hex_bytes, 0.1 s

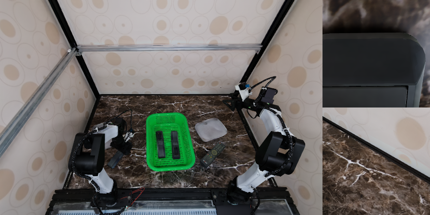R 396 607 588, -63 34 70, 74 0 67, 75. L -230 867 386, 1 100 -1, 86 -1 -50, 76. Camera 881, 1 76 65, 100 -1 0

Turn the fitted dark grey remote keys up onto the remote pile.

8008008008008008003297FA8008067F67FD8009C9
